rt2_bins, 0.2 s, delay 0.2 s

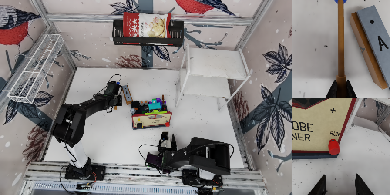R 199 -139 53, 94 -18 -29, -10 -95 29, 44. L 427 197 51, 53 1 -85, 4 -100 2, 14. Camera -108 -19 932, 54 2 -84, 4 -100 0

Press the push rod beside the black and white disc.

0 128 128 128 128 128 128 133 128 128 128 128 128 128 255
